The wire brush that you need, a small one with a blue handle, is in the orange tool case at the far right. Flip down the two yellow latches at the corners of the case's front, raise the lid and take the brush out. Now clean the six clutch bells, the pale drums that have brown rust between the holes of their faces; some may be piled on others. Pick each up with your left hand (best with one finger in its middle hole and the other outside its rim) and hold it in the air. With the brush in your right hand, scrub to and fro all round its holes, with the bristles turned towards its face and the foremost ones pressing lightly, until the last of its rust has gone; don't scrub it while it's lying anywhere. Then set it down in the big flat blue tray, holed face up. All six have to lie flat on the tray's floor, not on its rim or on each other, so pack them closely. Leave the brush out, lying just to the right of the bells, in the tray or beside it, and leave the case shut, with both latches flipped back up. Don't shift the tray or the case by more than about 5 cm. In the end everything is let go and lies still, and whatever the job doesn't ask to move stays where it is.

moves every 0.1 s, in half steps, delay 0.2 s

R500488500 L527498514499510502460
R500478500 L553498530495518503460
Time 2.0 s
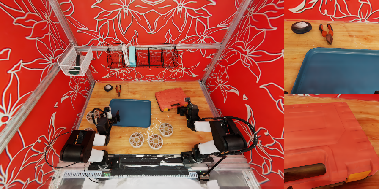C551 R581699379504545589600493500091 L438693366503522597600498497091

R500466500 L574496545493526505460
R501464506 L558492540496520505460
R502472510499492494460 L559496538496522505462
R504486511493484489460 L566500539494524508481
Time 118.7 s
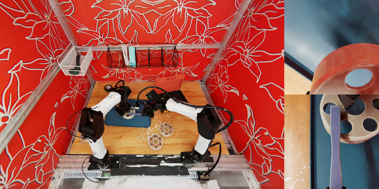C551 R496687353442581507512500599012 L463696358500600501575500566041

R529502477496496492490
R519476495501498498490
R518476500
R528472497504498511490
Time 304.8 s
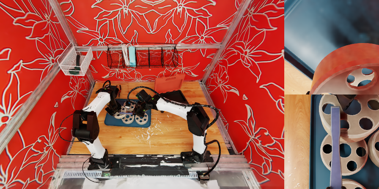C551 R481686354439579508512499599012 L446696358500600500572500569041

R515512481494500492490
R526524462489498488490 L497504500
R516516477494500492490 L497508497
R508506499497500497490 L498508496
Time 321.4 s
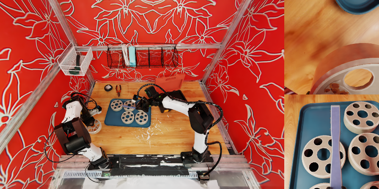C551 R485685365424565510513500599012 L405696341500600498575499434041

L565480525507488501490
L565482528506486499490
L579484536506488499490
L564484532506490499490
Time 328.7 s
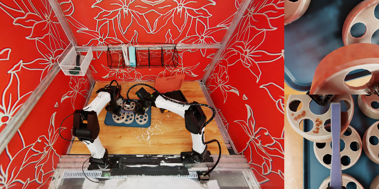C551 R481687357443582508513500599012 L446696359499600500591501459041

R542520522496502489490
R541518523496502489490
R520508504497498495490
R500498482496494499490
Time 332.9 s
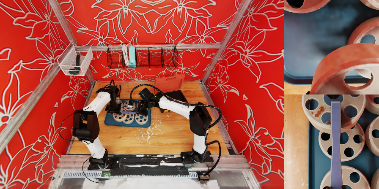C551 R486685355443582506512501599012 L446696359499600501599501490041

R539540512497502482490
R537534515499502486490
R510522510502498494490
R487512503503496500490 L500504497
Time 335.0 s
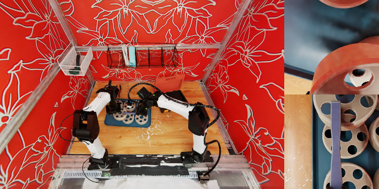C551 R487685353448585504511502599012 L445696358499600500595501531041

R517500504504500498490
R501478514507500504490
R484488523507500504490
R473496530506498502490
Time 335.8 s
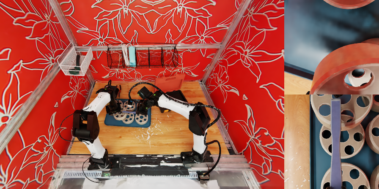C551 R487684354447584506512501599012 L445696358499600500594501533041

R517522501502500494490
R491494511507498504490
R508504499504500495490
R529516490500500490490
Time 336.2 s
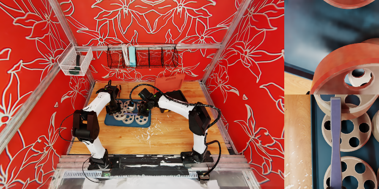C551 R489687353449586503512503599012 L445696358499600500594501533041

R506498487500502490490 L500498503500488500490
R478482482501500493490 L499498502500478500490
R454466483502502494490 L500500500500470500490
R452472486 L498502499500474500490
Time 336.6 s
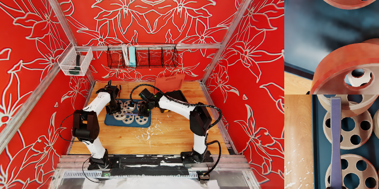C551 R490686352450587503513503599012 L445696359499600501593501536041

R458500494501502496490 L500504497498466499490
R467526502501502493490 L500504497498456499490
R467534509501502493490 L500504497498448499490
R460528511 L500504497498442499490
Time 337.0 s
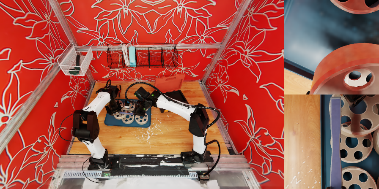C551 R482680349448585504511502599012 L445696359499600501587500550041

R460518517503502500490 L500504497497442500490
R467516522 L500504497497446500490
R475516521504502501490 L500504497499456502490
R477518522 L498504499499462502490
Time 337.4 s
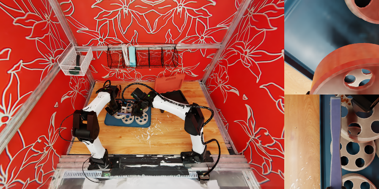C551 R478681350448585504511502599012 L446696359499600501573500568041

R480520525 L497504497499468502490
R479520529 L497504497497470500490
R479520532 L497504497497472500490
R480520530 L500504497497474500490
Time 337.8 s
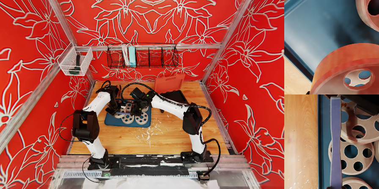C551 R476682352448585504511502599012 L446696359500600501558500581041

R484518523 L500504497499482502490
R489516520 L500504497499488502490
R492516516 L497504497499494502490
R492516516 L497504497
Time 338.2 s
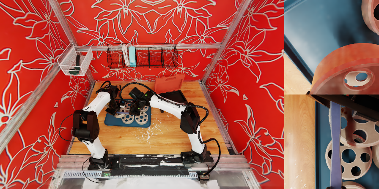C551 R474683353447585505511502599012 L446695359500600501551499586041

R492516516 L497504497
R492516516 L497504497
R493514515 L497504497
R495508512 L497504497
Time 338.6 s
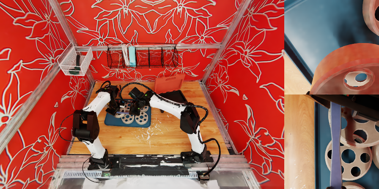C551 R474684353448585504511502599012 L446695359500600501549499587041

R496500507 L497504497
R498496506 L497504497
R499496504 L497504497
L497504497
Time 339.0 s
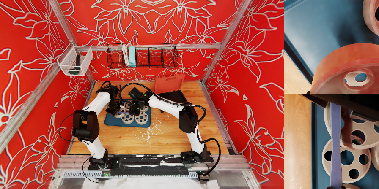C551 R473685355447585505511501599012 L446695359500600501549499587041

L497504497
L497504497
L498504496
L500504497
L500504497
hold
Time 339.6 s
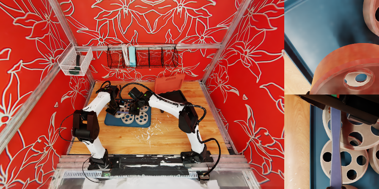C551 R473685355447585506511500599012 L446696359500600500549500587041

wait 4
R508514496497500487490 L500500500500496500490
R515524494496500473490 L500500500500494500490
R515528481493498474490
R518530466491496480490
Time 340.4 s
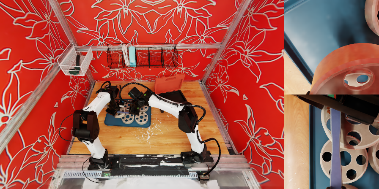C551 R473685356449586506512500599012 L446696358500600500548500588041

R517524457491496485490
R513518456492496488490
R515510481496498492490
R518502507499502494490
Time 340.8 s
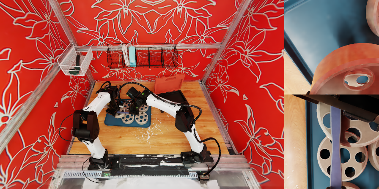C551 R473686356454588505511500599012 L445696358499600500547500588041

R520510485496500492490
R518518456492496488490
R519510477496498492490
R523502503498502496490
R525508479496500492490
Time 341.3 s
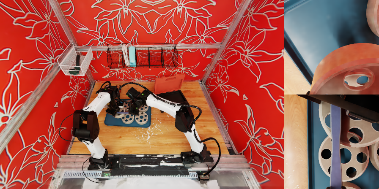C551 R473687356454589505511500599012 L445696358499600500546500589041

R525516448492498488490
R539494459495498491490 L502498501500516500490
R556470476495500493490 L502498501500534500490
R554476491498500496490 L500498503500548500490
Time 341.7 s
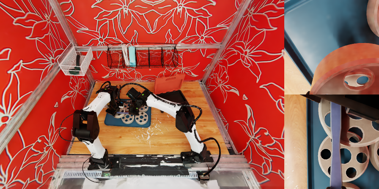C551 R473687355453588506511499599012 L445696358499600500547501588041

R546486501502500501490 L500498503500558500490
R536500501502502501490 L500498503500554500490
R522506489500500500490 L502498504500548500490
R521508471497498495490 L503498503500534500490
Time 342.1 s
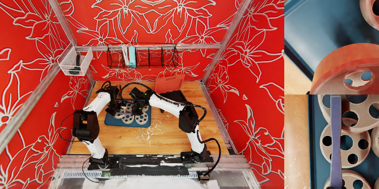C551 R480687355456590505512500599012 L445696358499600500562501578041

R529514462493496489490 L503498503501522498490
R533510460493498489490 L502496504501514498490
R533510460493498489490 L502496504501508498490
R519500480497498495490 L503496503501506498490
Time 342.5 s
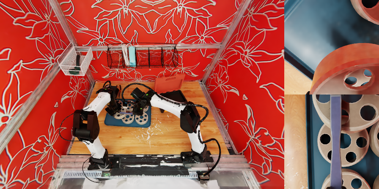C551 R481688355455589505512500599012 L445696358499600500573501568041

R504490498500500500490 L502496504
R515500481497498495490 L502496504
R528508463493498489490 L502496504
R516500477497498495490 L503496503
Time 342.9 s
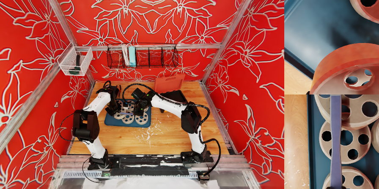C551 R482688354455589505512500599012 L445696358499600499574501567041

R506492499500500500490 L502496504
R518500481497500495490 L502496504
R530508460493498489490 L502496504
R520486475498498496490
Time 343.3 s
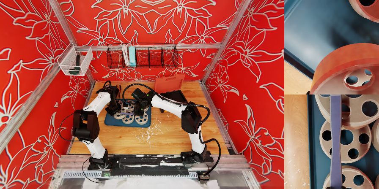C551 R482688354455589505512500599012 L445696358499600500575501566041

R513462497502500504490
R510462498
R514462496503498513490
R518464494505498522490 L500504497
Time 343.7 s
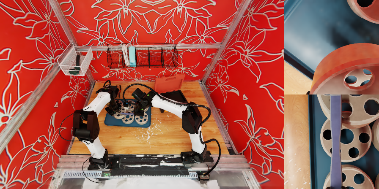C551 R482687354455589505512500599012 L445696359499600500575501566041

R523464491504498529490 L500504497498486499490
R519458490506498536490 L500504497498470499490
R498460512510496542490 L500504497498460499490
R486466527510494545490 L500504497499458502490
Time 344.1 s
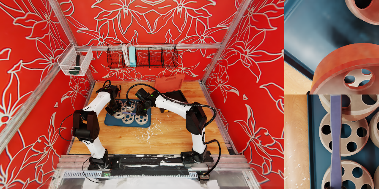C551 R487686354450586506513501599012 L445695359499600501573500569041

R477472538510494542490 L500504497499462502490
R480474525507494532490 L500504497499472502490
R482480516507494526490 L498504496498482499490
R485488509503494521490 L498504496498488499490
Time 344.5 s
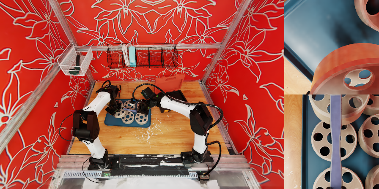C551 R487685359438578509515500599012 L446695359499600500561500579041

R492500506500494518490 L500504497498492499490
R495502506500496516490 L501504496
R496506507500496513490 L500504497
R496510505498496512490 L498504496
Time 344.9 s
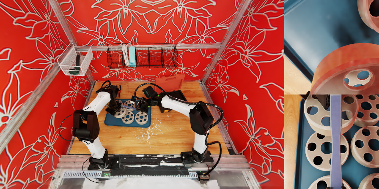C551 R486684363431571511514498599012 L446695359500600500557500582041

R495512503498496512490 L498504496
R496514502497496510490 L500504497
R495512496496496507490 L500504497
R496508492498496506490 L500504497
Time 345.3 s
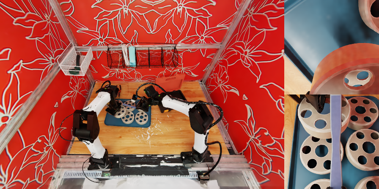C551 R486684366428568512515498599012 L446695359500600500556500583041

R496506489498496506490 L500504497
R497506487496496505490 L500504497
R499506486496496505490 L498504496
R500506487497496503490
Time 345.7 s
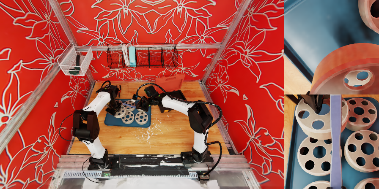C551 R486685367427567512515498599012 L446696359500600500556500583041

R499504489
R498498493
R497492497
R500494497
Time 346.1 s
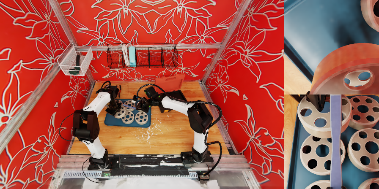C551 R486686365427567510513500599012 L446696358500600500556500583041

R500496497
R501496498
R500494500
R500494500
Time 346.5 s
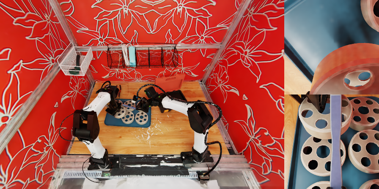C551 R485686365426567510513500599012 L446696358500600500556500583041

R500494500
R500494500
R502494501
R500494500
R500494500
R500494500
R502494501
R502494501
R500496500
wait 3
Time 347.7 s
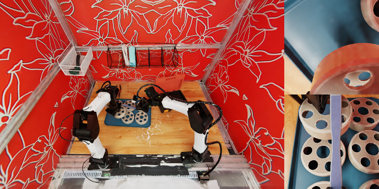C551 R485686365426566510513499599012 L446696358500600500556500583041

hold
R503528490497500487490 L500498500502516501490
R506556477495502475490 L500498500502532501490
R508560478496502473490 L500500500500532503490
R509542471494500466490 L500498500502540501490
R514522470492500460490 L500498500502546501490
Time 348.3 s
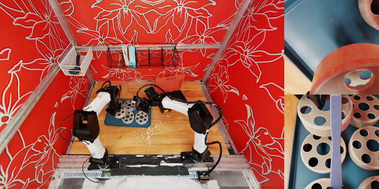C551 R486688363430570510514499599012 L446696358500600500563500578041

R516504471491502454490 L497498500500554503490
R513498469493502452490 L497498500500558503490
R510516466489502450490 L497498500502560501490
R507532467486502447490 L497498500500562503490
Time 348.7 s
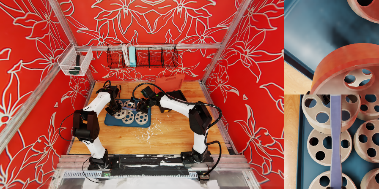C551 R485682360440579511513497599012 L446696358500600500578500562041

R511554470486502454490 L497498500500552503490
R517566473487502466490 L500498500502542501490
R535570470486502470490 L499498502500528500490
R547570471486504473490 L499498502500518500490
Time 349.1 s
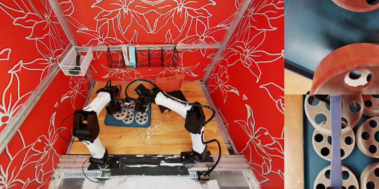C551 R484681357453588509512496599012 L446696359500600500591500540041

R547560474488504477490 L499498502500510500490
R543544476490502484490 L500498500500506500490
R518500494498502496490
R499478504500502503490
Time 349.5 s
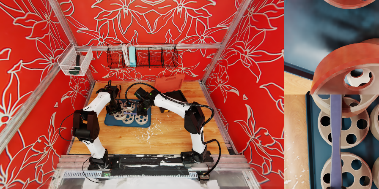C551 R489687354460591505512500599012 L446696359500600500594500534041

R480490515
R469502521
R494528508496502492490
R519556492490502481490
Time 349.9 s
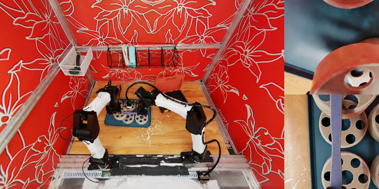C551 R487682355456590508512497599012 L446696359500600500594500533041

R536560485488502480490
R541556482488502483490
R518536491494502492490
R491508505500502503490
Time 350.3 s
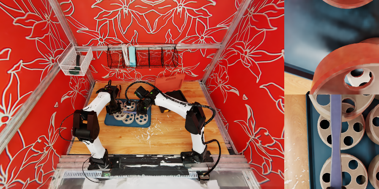C551 R489686353460592505512500599012 L446696359500600500594500533041

R507508498500502497490
R527518486496502492490
R511496499498500496490
R490472515503500505490
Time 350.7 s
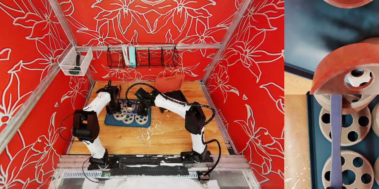C551 R490688353460592505512500599012 L446696358499600500594501533041

R480468525504500508490
R488476521504500517490
R505498509501498521490
R516508500500498526490 L500500503502484501490
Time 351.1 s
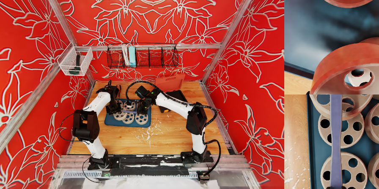C551 R488682355456590508513498599012 L446696358499600500594501533041

R516496500503496531490 L500500503502466501490
R489488520508496538490 L500500503500456500490
R469490534508496540490 L500500503501454498490
R460500542508496538490 L500500503501458498490
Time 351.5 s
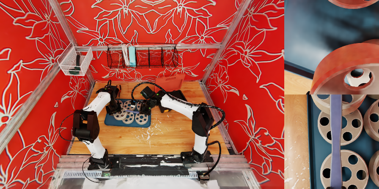C551 R493683355446584508514500599012 L446696358499600500591501542041

R466506532506496528490 L500500503500468500490
R471512526502496523490 L500500503500472500490
R474518522500496518490 L500500503500474500490
R481528520499496514490 L500500503500476500490
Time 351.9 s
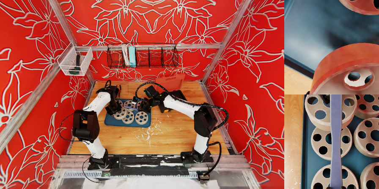C551 R489681360434574511513497599012 L446696358499600500583501556041

R485536521497498510490 L500500503500478500490
R486542520495498509490 L499500502500480500490
R486544520494498508490 L499500502500480500490
R487544515494498508490 L500500500500482500490
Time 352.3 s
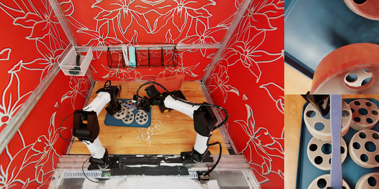C551 R487680363428569512513496599012 L446696358500600500578500563041

R490540512493500505490 L500502500500468500490
R492536506493500502490 L500500500500456500490
R493534505492500501490 L500500500500462500490
R495536503493500499490 L500500500500474500490
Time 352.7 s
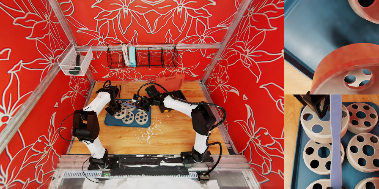C551 R486681364426566512512496599012 L446696358500600500570500572041

R496538502491500498490 L500502500500486500490
R497538503491500498490 L500502500500492500490
R499534502491502498490 L500502500500494500490
R500522500
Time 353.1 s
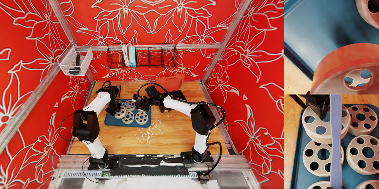C551 R486683365425566511512497599012 L446696358500600500563500577041

R500506500
R497496500
R499496502
hold
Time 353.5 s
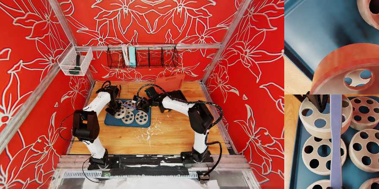C551 R486686365426567510513500599012 L446696358500600500562500579041

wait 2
L476504501500514500490
L452508502500528500490
L433510499500542500490
L423514496499548502490
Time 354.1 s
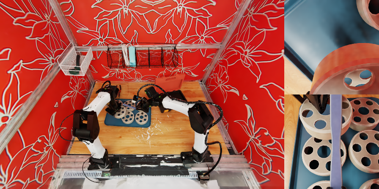C551 R486686365426566510513500599012 L445696359500600500563500578041

L431526492499552502490
L443534494499552502490
L468548495500540503490
L487552497500528503490
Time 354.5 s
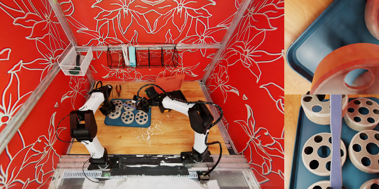C551 R486686365426566510513500599012 L432699359500600500577500564041

L498548499500518500490
L500542500500512500490
L502540501500508500490
L503540500497506500490
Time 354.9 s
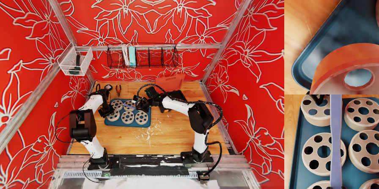C551 R486686365426566510513500599012 L431704358500600500582500557041

L503534497497506500490
L504532495497506500490
L504530493497504500490
L504532493494504501490
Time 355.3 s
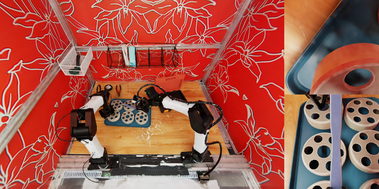C551 R486686365426566510513500599012 L431708359500600501583500556041

L505534494494504501490
L504532493494504501490
L503526490494504501490
L502520491
